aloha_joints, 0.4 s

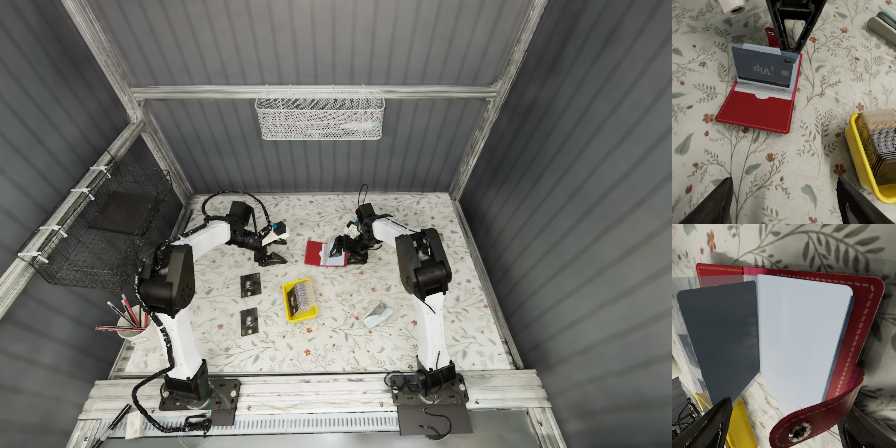R joints 16 126 89 -39 -36 21, 408 -81 35, 1 62 -79, -1 -79 -62, 73. L joints -10 116 82 -39 47 66, 401 113 94, 6 -75 -65, -99 -11 2, 75. Camera -124 -59 886, 63 -1 -78, -2 -100 -1
[-0.169, 2.025, 1.431, -0.682, 0.818, 1.153, 0.78, 0.278, 2.195, 1.551, -0.688, -0.628, 0.369, 0.76]

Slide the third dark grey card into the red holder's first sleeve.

[-0.059, 1.895, 1.320, -0.812, 0.766, 1.282, 0.90, 0.309, 2.199, 1.585, -0.757, -0.537, 0.399, 0.87]
